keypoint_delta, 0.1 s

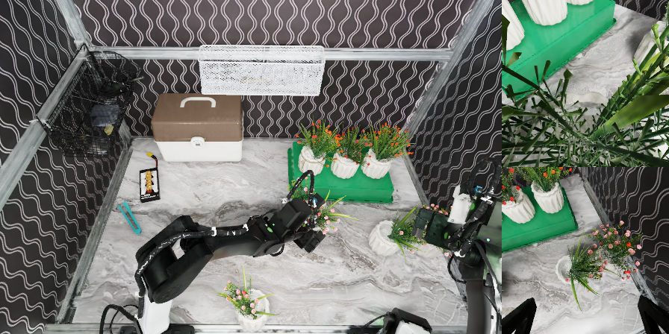R 449 616 327, 26 71 65, 93 0 -37, 98. L 181 790 427, 61 61 50, 63 1 -78, 92. Camera 894, 1 77 63, 100 -1 0

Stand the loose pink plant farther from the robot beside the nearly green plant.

R500500500496501502504500499 L570490500501495477533496482
